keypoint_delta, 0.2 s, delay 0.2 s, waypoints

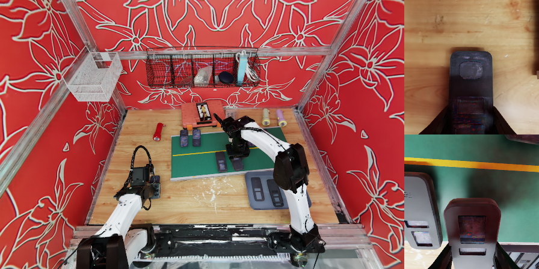R 152 790 452, 3 100 -6, 99 -2 15, 47. L -252 843 319, -2 91 42, 100 1 2, 47. Camera 864, -2 79 61, 100 2 0

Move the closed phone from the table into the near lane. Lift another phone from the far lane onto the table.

R504509509538500513452503498 L501498505460494509549496512
